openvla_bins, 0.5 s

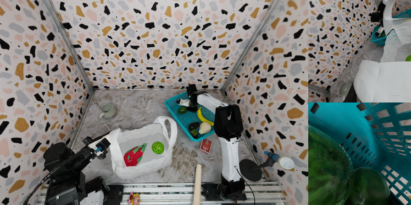R 286 36 963, 18 29 94, 28 -93 23, 57. L -185 131 528, 53 -52 67, 61 78 13, 7. Camera 794, 1 -64 -77

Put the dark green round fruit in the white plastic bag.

113 93 80 131 101 122 118 128 128 128 128 128 128 0
